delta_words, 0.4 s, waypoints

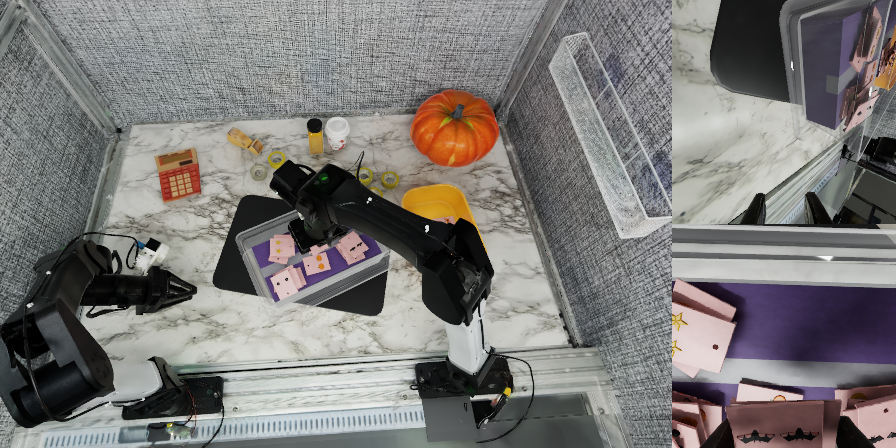R -40 766 375, -9 99 13, 88 2 47, 55. L -309 788 261, 75 64 17, 62 -77 16, 24. Camera 889, 0 88 48, 100 0 0

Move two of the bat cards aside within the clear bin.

R down 16 away 44 tipnear 1 ccw 1 tipright 2 close 5 L right 0 tipaway 0 open 1
